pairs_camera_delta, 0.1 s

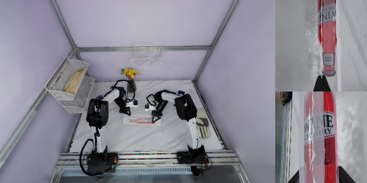R 123 232 912, -49 86 10, -1 -12 99, 51. L -65 182 899, 48 77 42, -1 48 -88, 2. Camera 888, -1 -65 -76

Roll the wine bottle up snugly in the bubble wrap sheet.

R: position x=+1 y=+0 z=+5 rotation rx=+1.2 ry=-0.6 rz=+0.9 grip=-11 | L: position x=+0 y=-2 z=-20 rotation rx=-10.6 ry=-0.2 rz=-5.6 grip=-2
